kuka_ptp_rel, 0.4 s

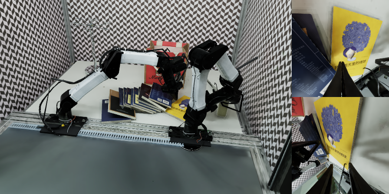R joints -52 87 39 -70 -38 -33, 152 -329 54, 23 68 -69, -38 -59 -71, 35. L joints -66 146 135 -59 3 -42, 229 -223 53, 8 -34 -94, -43 -86 27, 0. Camera -891 -226 733, 84 13 -52, 15 -99 1

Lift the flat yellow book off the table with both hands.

R: PTP_REL {A1 0.95, A2 -1.94, A3 -2.98, A4 2.94, A5 1.52, A6 2.64}
R: GRIP(34.0)
L: PTP_REL {A1 -1.08, A2 1.17, A3 -1.19, A4 3.43, A5 -1.35, A6 -16.19}
